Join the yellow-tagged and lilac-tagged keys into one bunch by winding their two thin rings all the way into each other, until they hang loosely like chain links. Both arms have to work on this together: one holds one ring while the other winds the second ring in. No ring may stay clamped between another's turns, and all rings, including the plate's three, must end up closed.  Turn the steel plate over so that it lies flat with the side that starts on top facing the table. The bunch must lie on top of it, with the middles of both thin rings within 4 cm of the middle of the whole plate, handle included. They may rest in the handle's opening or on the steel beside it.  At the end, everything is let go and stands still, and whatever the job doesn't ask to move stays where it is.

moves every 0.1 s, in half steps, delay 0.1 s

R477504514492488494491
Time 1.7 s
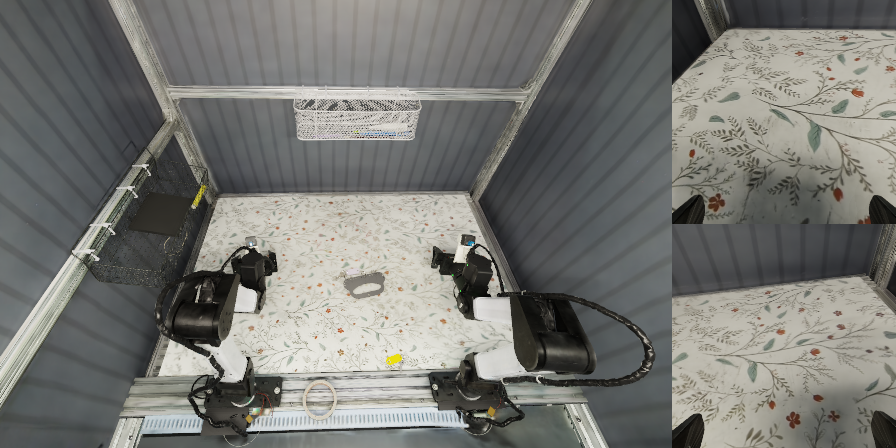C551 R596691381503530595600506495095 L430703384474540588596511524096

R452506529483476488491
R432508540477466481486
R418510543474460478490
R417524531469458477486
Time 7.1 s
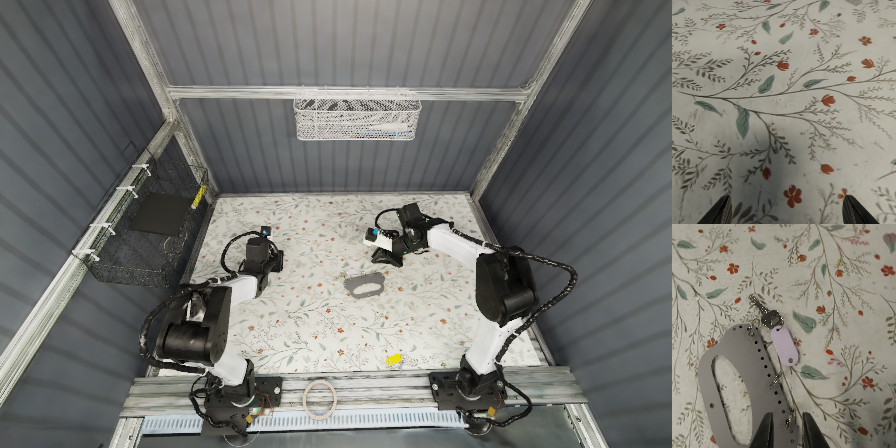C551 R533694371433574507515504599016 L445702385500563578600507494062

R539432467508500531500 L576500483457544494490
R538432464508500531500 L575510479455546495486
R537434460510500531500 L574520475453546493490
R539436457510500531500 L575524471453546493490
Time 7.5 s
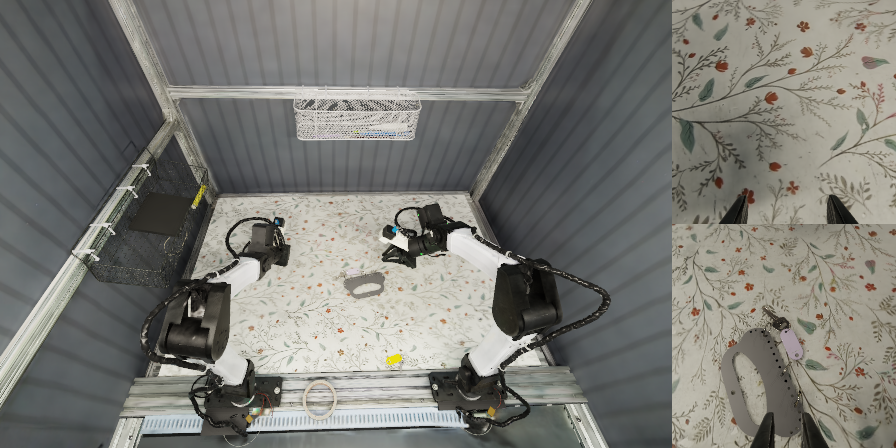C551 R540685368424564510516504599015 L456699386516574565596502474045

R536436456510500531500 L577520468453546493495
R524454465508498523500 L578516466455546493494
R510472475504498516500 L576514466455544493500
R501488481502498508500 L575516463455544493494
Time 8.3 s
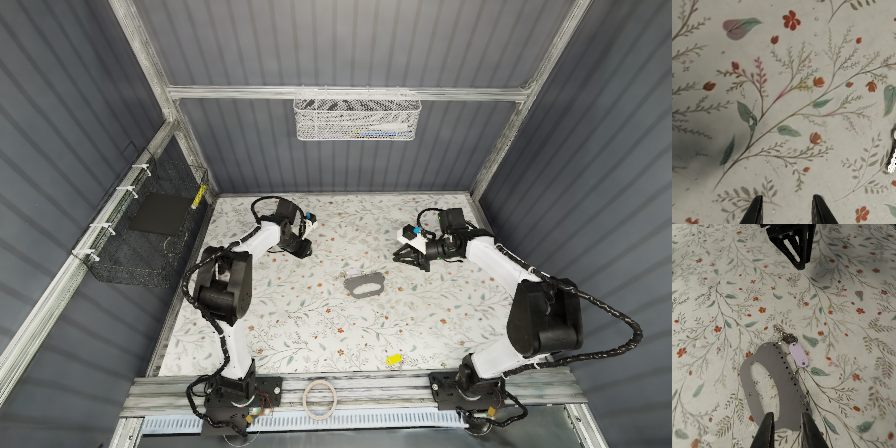C551 R545677363415552514517501599015 L478702385538590522578481441028

R501494496 L570510451452544491500
L567508448451544492494
L565508447450544490495
L556510445454536491500
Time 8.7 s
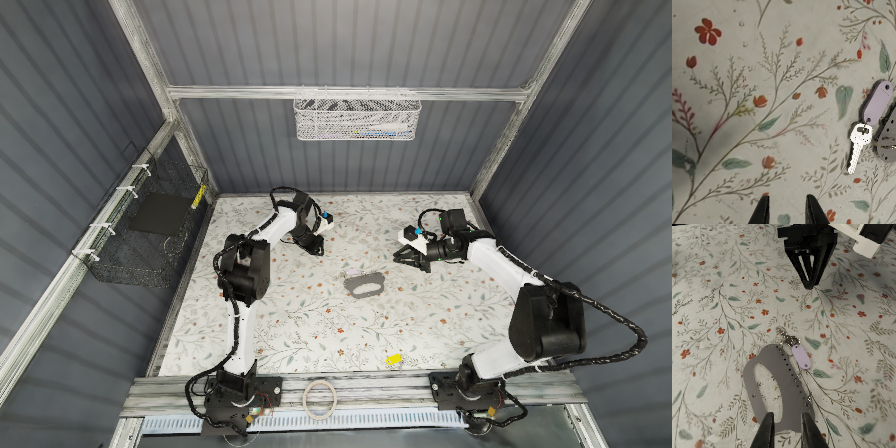C551 R545676362415551514516501599015 L490704384543590498565468431021

L549510442461530493500
L531506445468520496500
L530504453474516494500
L526504463478512495500
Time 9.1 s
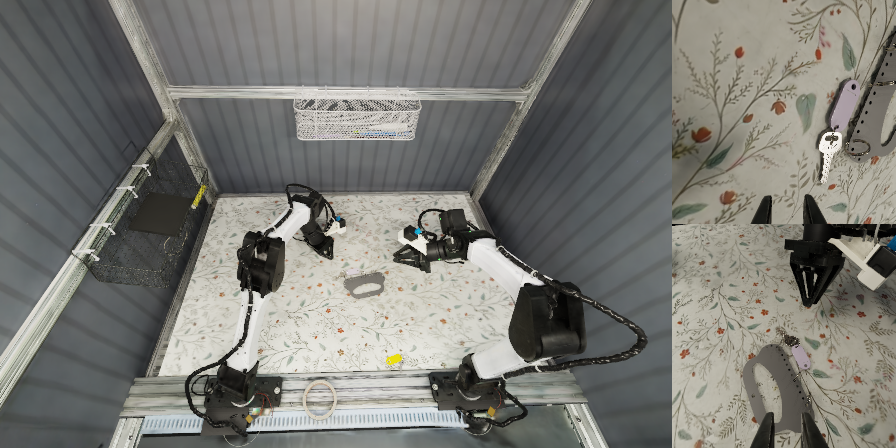C551 R545676362415551514516500599015 L498706381543588481554458427020

L527508468478510495500
L520506472481508497500
L519506470483508496500
L517504471483508496500
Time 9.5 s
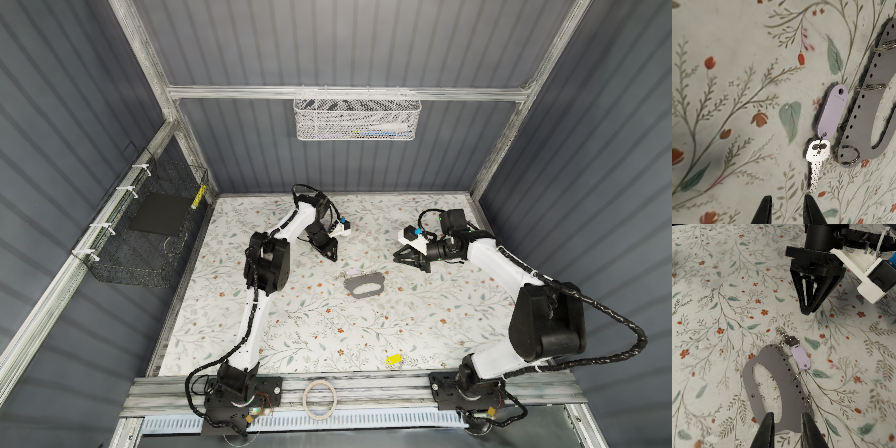C551 R545676362415551514516500599015 L501708380542587475551455427020

L518504475484508496500
L521506476483508496500
L520506472483508496500
L518504473483506496500
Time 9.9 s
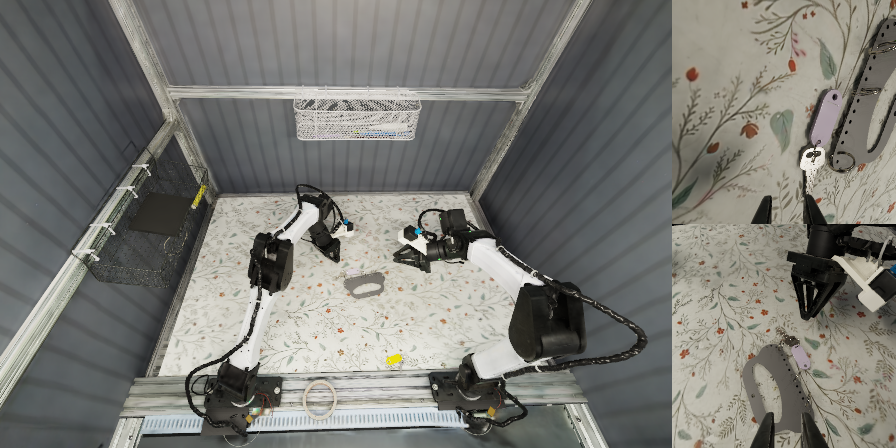C551 R545676362415551514516500599015 L503709379542587473549453427020

L512500472484504496500
L506498476484504496500
L504498476487502497500
L503500479487502497500
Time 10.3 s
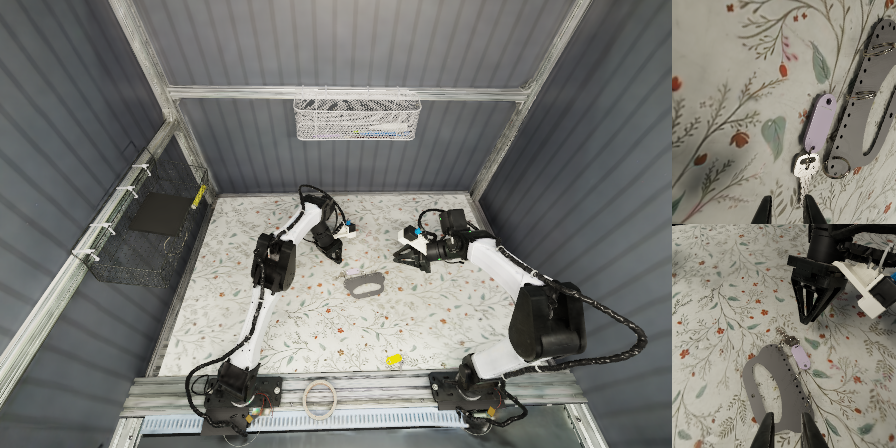C551 R545676362415551514516500599015 L504709378542586470548451427020

L503500479487502497500
L501502481489502497500
L503502487493502498500
L502498493
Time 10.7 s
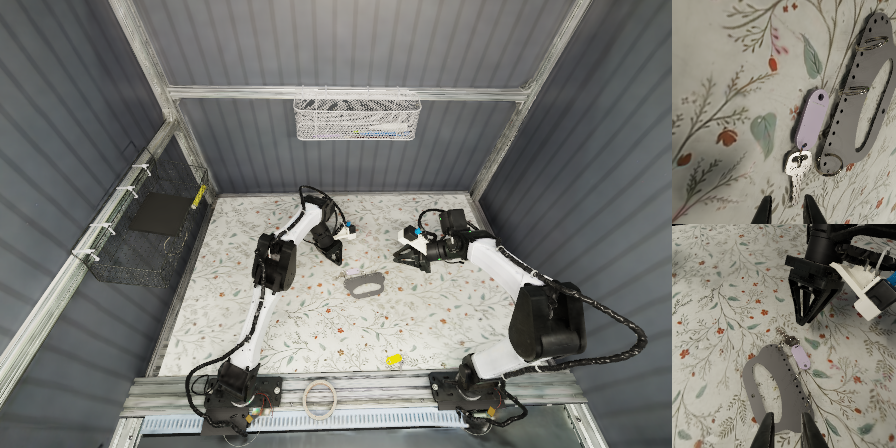C551 R545676362415551514516500599015 L505709377542584467547448429020

L501498496
hold
hold
hold
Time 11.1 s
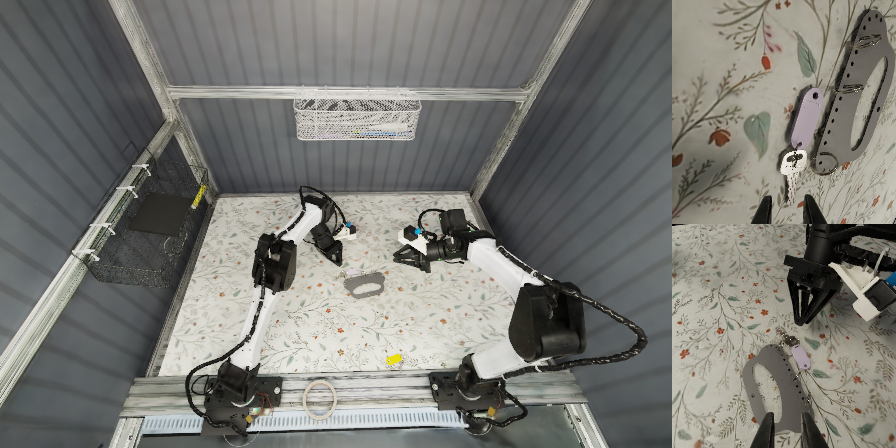C551 R545676362415551514516500599015 L505709376543583465546447429020

L503504497
L507508496
L510508498
L513506501
L513506503
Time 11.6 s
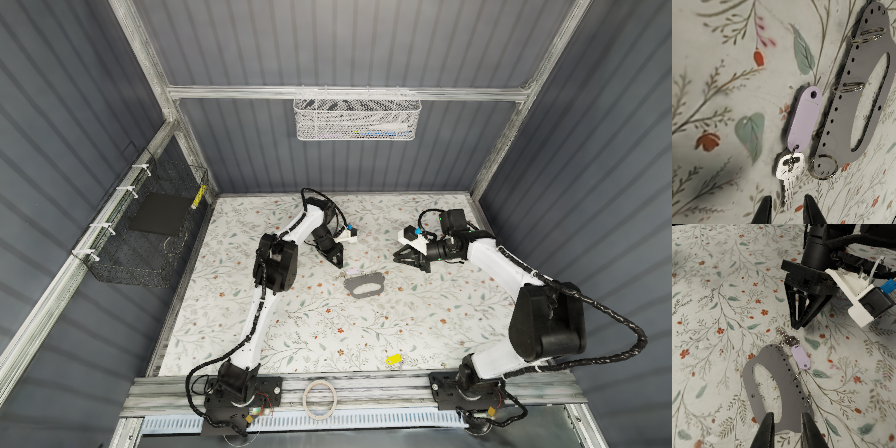C551 R545676362415551514516500599015 L506710374542583463546446430020

L513504503
L514504505
L514504505
L512502507504496501500
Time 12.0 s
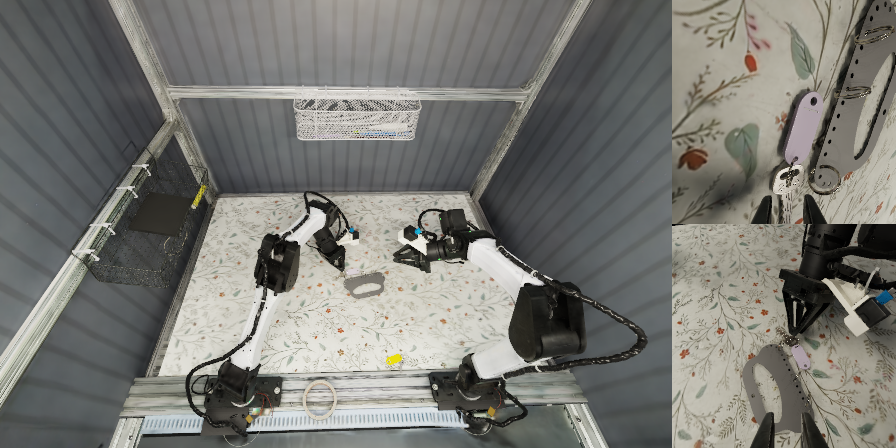C551 R545676362415551514516500599015 L507713373542583463545446429020

L512502507504496501495
L512504507504496501495
L511504510504496501500
L508506506504494501500
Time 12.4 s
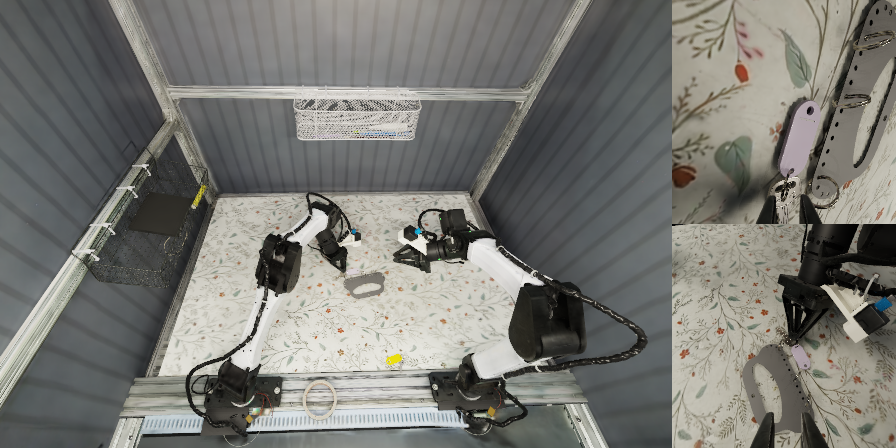C551 R545676362415551514516500599015 L509714372541583463545446429015

L503508505502494501500
L503510503
L502504508506496500500
L501508506506496500500
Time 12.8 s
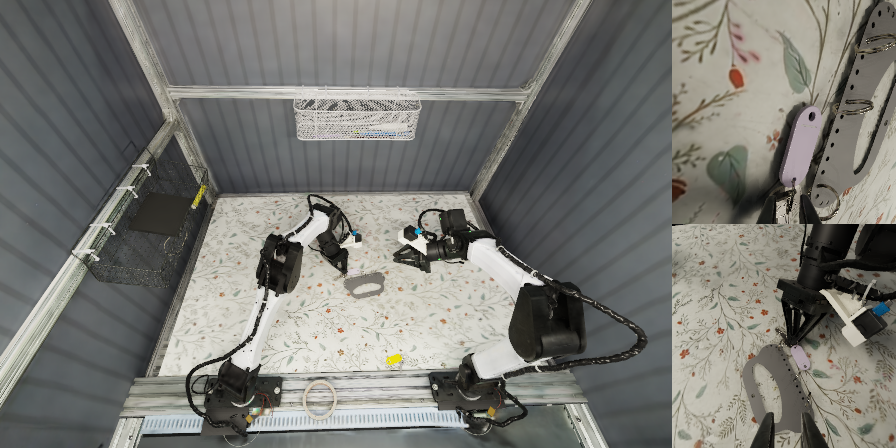C551 R545676362415551514516500599015 L510715371542582462545445430015

L500510506507498502500
L500500500500500500500
L500500500
hold
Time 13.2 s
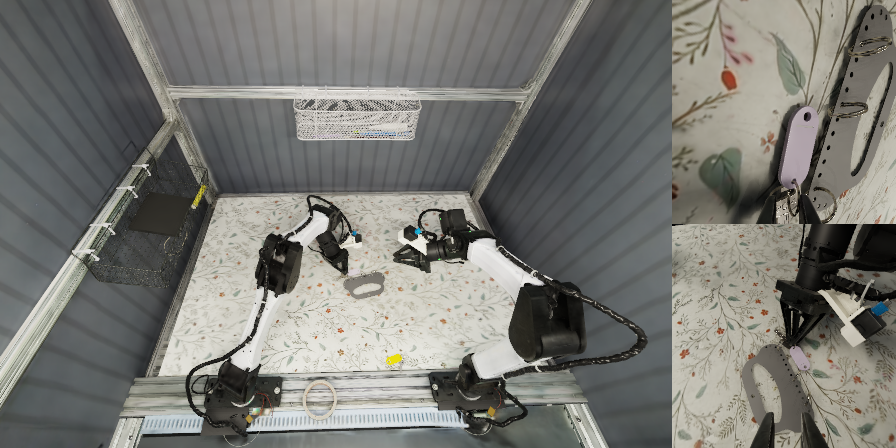C551 R545676362415551514516500599015 L510715371544582462545444430015

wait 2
L499498504505498503500
L498496507508498506500
L498496507508498506494
L498496507508498506494
L496494507507498504500
L494494510507496504500
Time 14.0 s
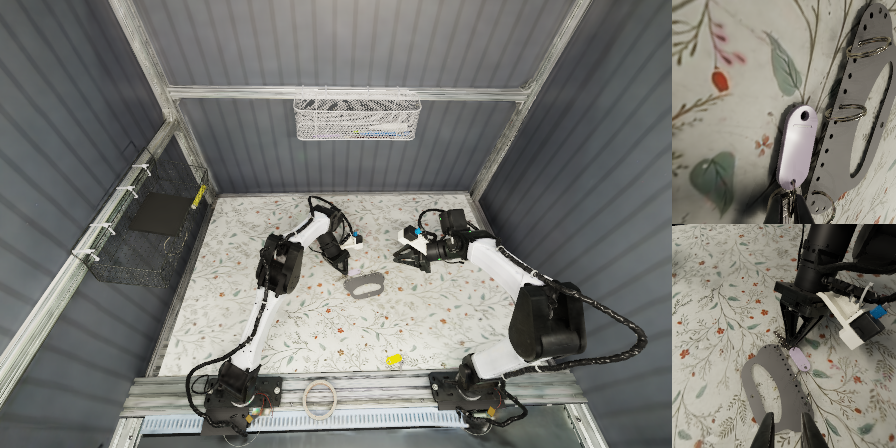C551 R545676362415551514516500599015 L511715370543582462545444430009

L494494510507496504500
L494494510507498502500
L496494509506498500491
L500494506504500499491
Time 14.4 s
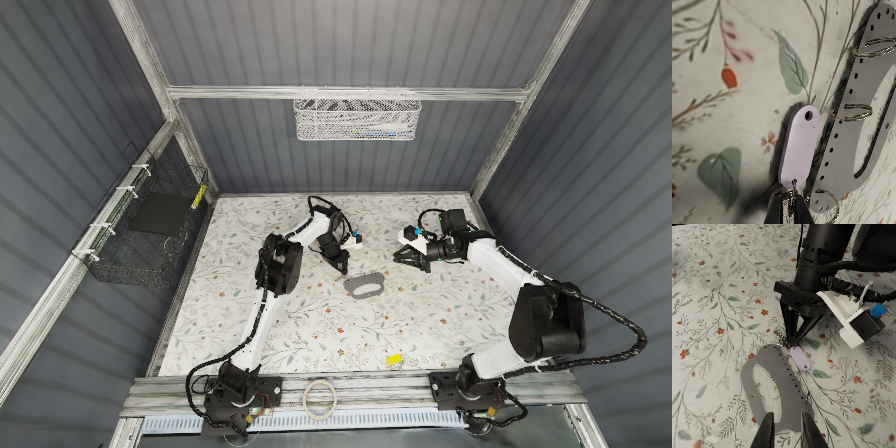C551 R545676362415551514516500599015 L510715371542583464547446430006

L501492504
L502492501
L502492501
L502492501
L502492501
L502492501
L502494500
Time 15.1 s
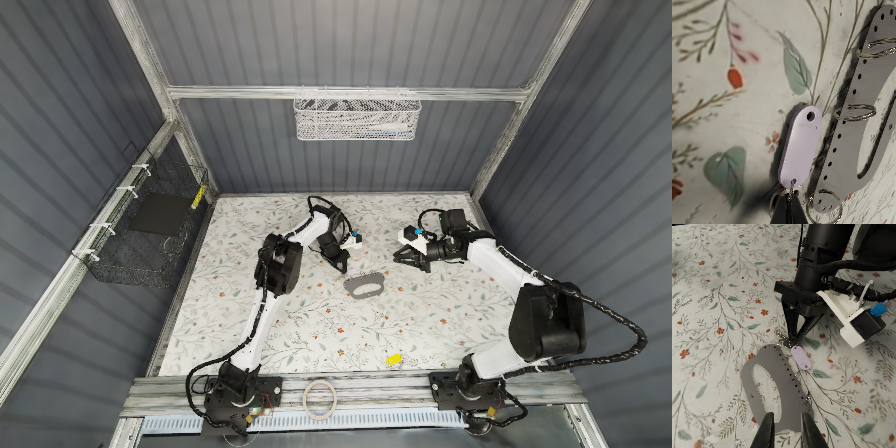C551 R545676362415551514516500599015 L510715371542584465547447429003

L502494500
L501496498
L501496498
hold
hold
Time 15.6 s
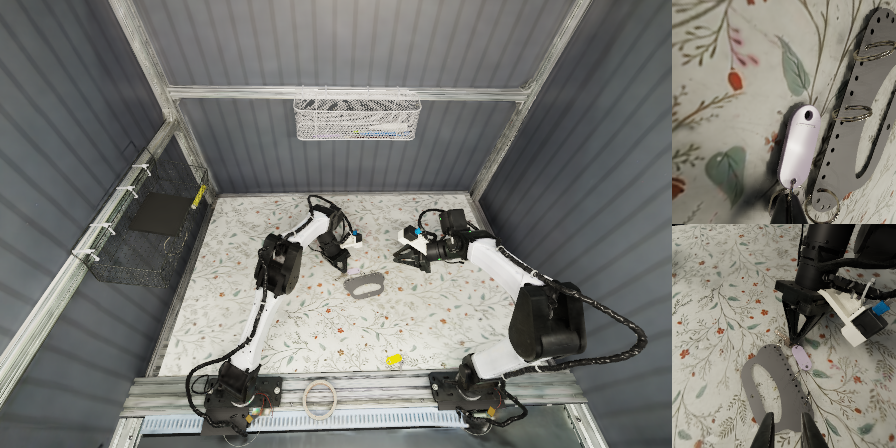C551 R545676362415551514516500599015 L510715371542584465547447429003

hold
hold
R492494502501498504500 L504484499
R482488502502498508500 L504470499501500498498
R475480506502498510500 L504452499505500495498
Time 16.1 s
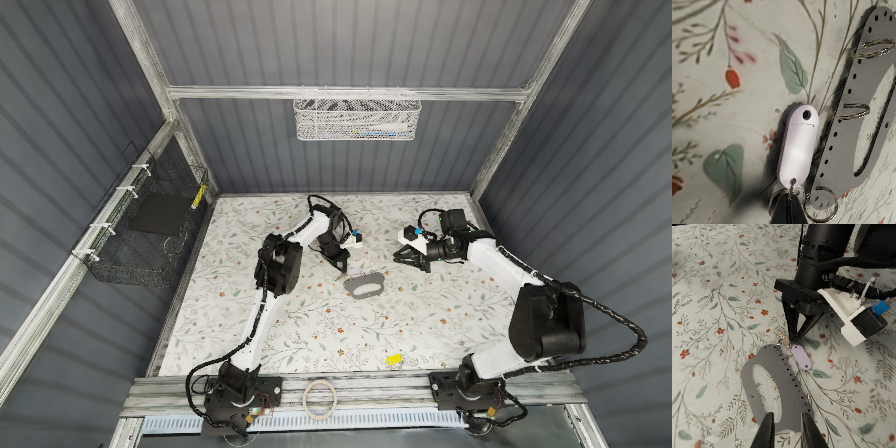C551 R545676362415551514517501599015 L510714371542584465546447429003

R468476506503498514500 L501440498506500492498
R464472503504496516500 L501430498508498490498
R464468503504494516500 L501426496507498488498
R463464501504494517500 L505430497509498487498
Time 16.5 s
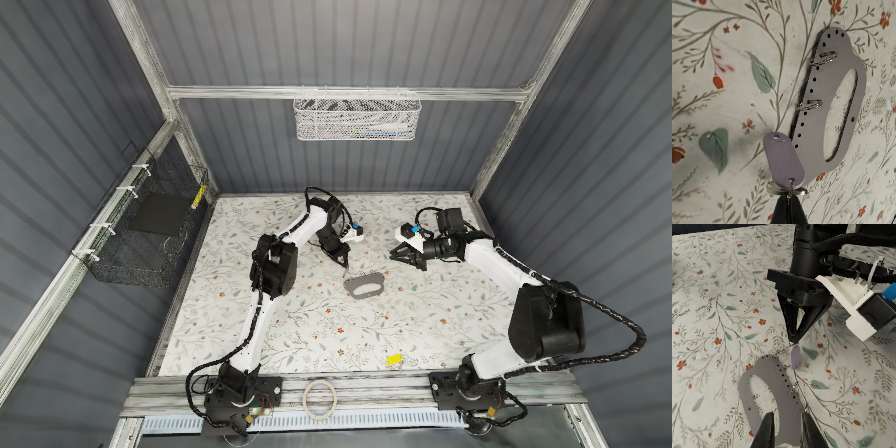C551 R542674363414548515517501598015 L511703372545584470544450426003

R463462499504492517500 L506436500511498485498
R463460499504492517500 L508448508517496479498
R463460499504492517500 L512456514524492473498
R463458499505492519500 L513462519531490467498
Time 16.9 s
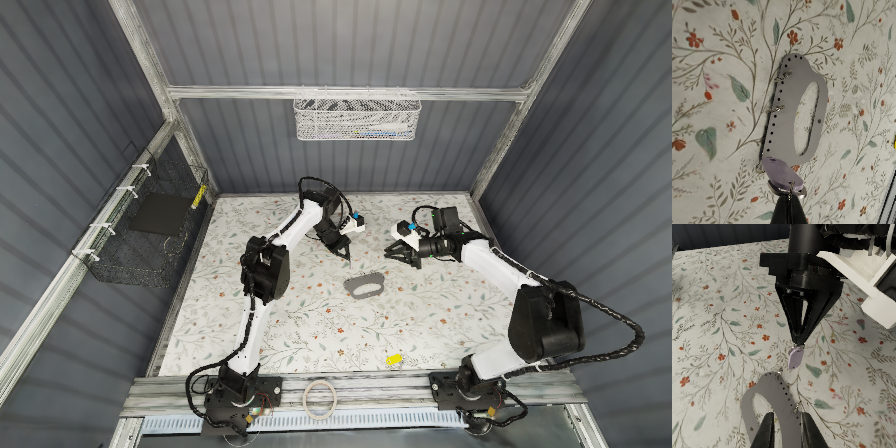C551 R537672363411543513516501599015 L512691371552582477540452422003

R464458497505490519500 L516458531536488464498
R464456495505490519500 L518454539542488461498
R466458494504490517500 L520450538541490459498
R463458493506490517500 L516448531543490458498
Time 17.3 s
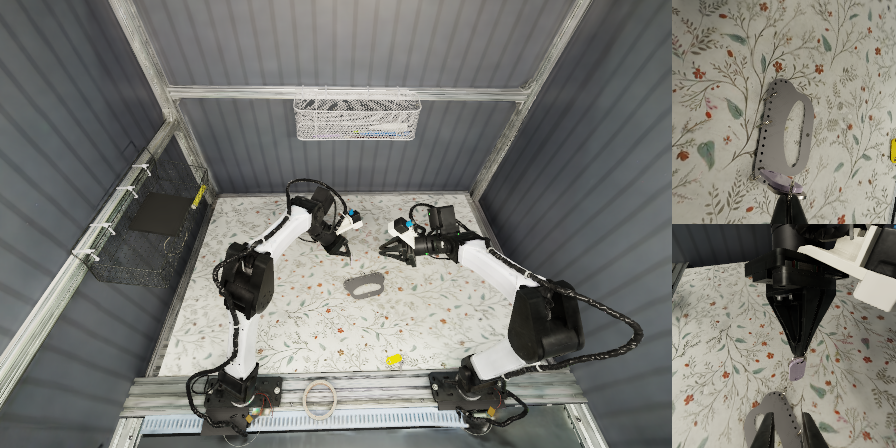C551 R533668363408538512513502599015 L512683370565576491536459416003

R465458490506490517500 L515444525543492458498
R467458490506488517500 L510440516543494458498
R468458487504488517500 L509434512545496458498
R467458485504488517500 L503434503547496457498
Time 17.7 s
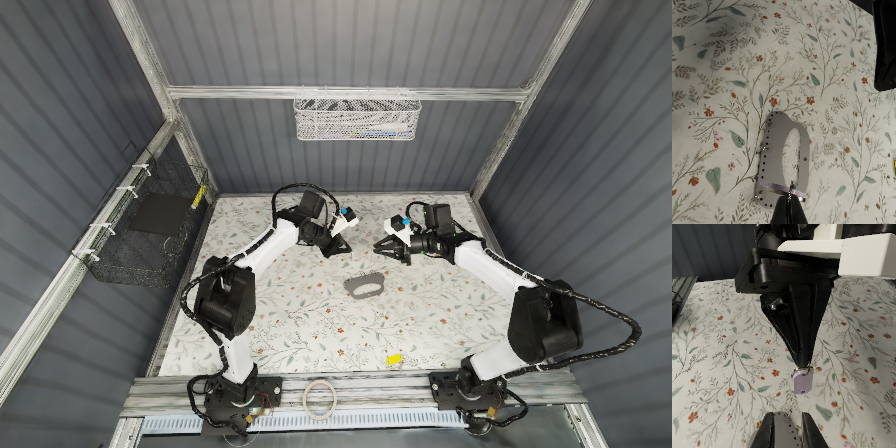C551 R529665363406533509511502599015 L513676369576565504532468411003

R467458485504488516500 L499434496547498457498
R467458484504488516500 L495434487547500457498
R469458483504488516500 L493430481547502457498
R471458485506488515500 L492438477546502460498
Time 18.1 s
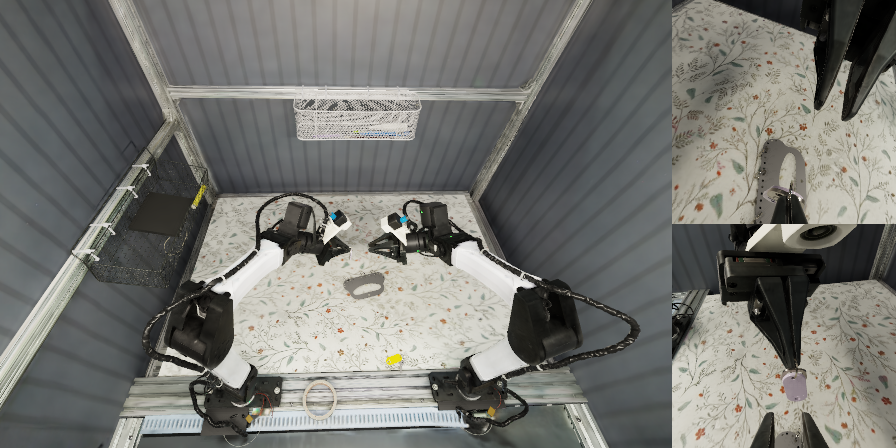C551 R524661361404527505506504600015 L511666362587546516527483405003

R476460485506488515500 L492444477541502465498
R480464486507490513500 L492452484536502470498
R483470488507490511500 L495464495528502479498
R479478491506492507500 L498478507519500485498
